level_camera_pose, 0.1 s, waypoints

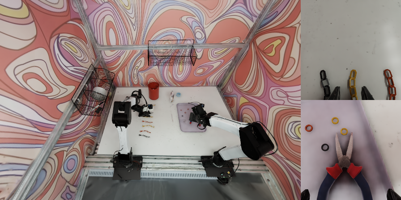R 353 823 464, 20 82 53, 95 -3 -31, 91. L -43 846 520, 70 71 -7, -10 0 -100, 27. Camera 880, -3 78 63, 100 4 0
R588706366520582553595497469091 L489712380570571493490500400027

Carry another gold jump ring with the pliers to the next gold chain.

R588710366517581556596499472092 L489711380570571493490500400027
